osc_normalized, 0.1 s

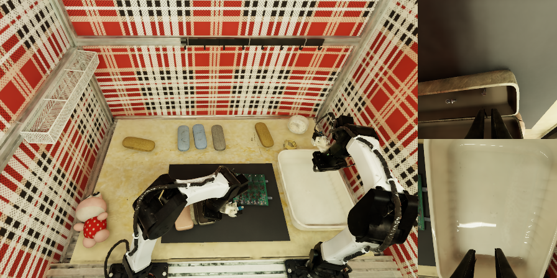R 314 -361 174, 16 2 -99, 9 -100 0, 20. L 197 70 44, 1 29 -96, -100 7 1, 9. Camera -128 80 895, 64 -3 -77, -2 -100 1

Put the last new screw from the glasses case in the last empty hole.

[0.000, 0.000, 0.000, 0.000, 0.000, 0.000, 0.57, 0.004, -0.003, -0.009, 0.000, 0.000, 0.000, 0.81]
